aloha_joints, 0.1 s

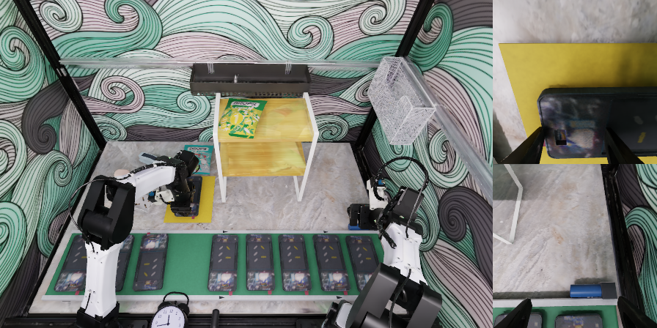R joints -32 75 46 -24 -22 -25, 314 -433 142, 69 1 -72, 0 -100 -1, 90. L joints -20 125 93 -54 0 -111, 399 151 25, 7 -1 -100, 100 0 7, 58. Camera -130 -60 887, 65 -1 -76, 0 -100 1
[-0.351, 2.190, 1.623, -0.944, -0.008, -1.942, 0.63, -0.566, 1.303, 0.804, -0.417, -0.382, -0.435, 0.97]

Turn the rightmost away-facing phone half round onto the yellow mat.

[-0.351, 2.192, 1.618, -0.956, -0.010, -1.942, 0.77, -0.566, 1.303, 0.804, -0.417, -0.382, -0.435, 0.97]
